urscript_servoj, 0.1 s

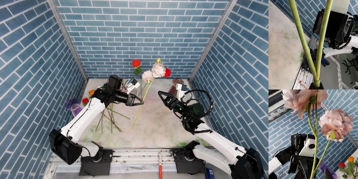R joints 29 53 31 46 -29 54, 236 -86 396, 47 81 35, 76 -18 -62, 29. L joints -29 76 76 -40 62 -14, 207 21 351, -11 -94 -31, -66 -17 73, 4. Camera -145 73 876, 65 -2 -76, -1 -100 1
servoj([0.5030, 0.9245, 0.5367, 0.8106, -0.5085, 0.9396]) # right
rq_move(174) # right
servoj([-0.5007, 1.3241, 1.3252, -0.7041, 1.0776, -0.2457]) # left
rq_move(244) # left

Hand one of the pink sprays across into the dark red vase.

rq_move(177) # right
servoj([-0.5000, 1.3179, 1.3302, -0.6923, 1.0807, -0.2411]) # left
rq_move(255) # left
